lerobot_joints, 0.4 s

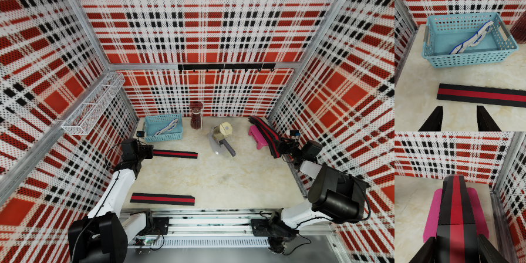R joints -31 95 45 24 -41 -16, 427 -432 152, 92 21 -32, 21 -98 -2, 49. L joints 11 68 40 -8 9 6, 360 349 167, 81 1 -59, 2 -100 1, 40. Camera -43 58 798, 64 1 -77, 1 -100 0
{"right_j1.pos": -31.1, "right_j2.pos": 94.6, "right_j3.pos": 45.3, "right_j4.pos": 24.2, "right_j5.pos": -41.4, "right_j6.pos": -16.2, "right_grip.pos": 57, "left_j1.pos": 11.2, "left_j2.pos": 68.0, "left_j3.pos": 40.2, "left_j4.pos": -8.4, "left_j5.pos": 8.7, "left_j6.pos": 5.8, "left_grip.pos": 45}

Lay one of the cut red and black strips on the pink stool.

{"right_j1.pos": -32.6, "right_j2.pos": 94.7, "right_j3.pos": 40.7, "right_j4.pos": 25.6, "right_j5.pos": -42.7, "right_j6.pos": -19.5, "right_grip.pos": 41, "left_j1.pos": 11.2, "left_j2.pos": 68.0, "left_j3.pos": 40.2, "left_j4.pos": -8.4, "left_j5.pos": 8.7, "left_j6.pos": 5.8, "left_grip.pos": 46}
